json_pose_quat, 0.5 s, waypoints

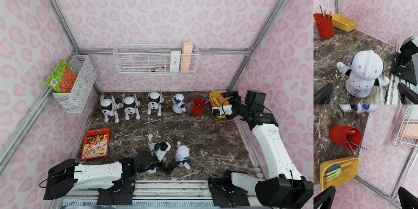R 362 -293 293, 81 21 -55, 50 26 83, 96. L 114 1 164, 39 -88 -26, -86 -45 25, 97. Camera -116 70 884, 62 2 -79, 1 -100 -1
{"right": {"position": [0.362, -0.293, 0.293], "rotation": [0.312, 0.495, 0.729, 0.355], "gripper": 0.096}, "left": {"position": [0.114, 0.001, 0.164], "rotation": [0.394, 0.717, -0.345, 0.461], "gripper": 0.097}}

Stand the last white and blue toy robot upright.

{"right": {"rotation": [0.312, 0.494, 0.729, 0.355], "gripper": 0.097}, "left": {"position": [0.092, 0.120, 0.140], "rotation": [0.215, 0.905, -0.246, 0.273]}}
